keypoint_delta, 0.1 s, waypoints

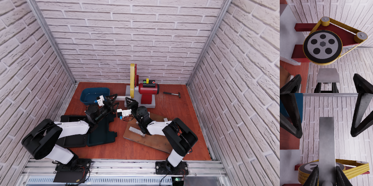R -64 668 499, -56 -1 83, 1 -100 -1, 27. L -137 668 499, 60 -1 80, -1 -100 0, 89. Camera 887, 3 76 65, 100 -3 0

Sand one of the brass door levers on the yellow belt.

R500501499501473501500527502 L500499500501502500500502499
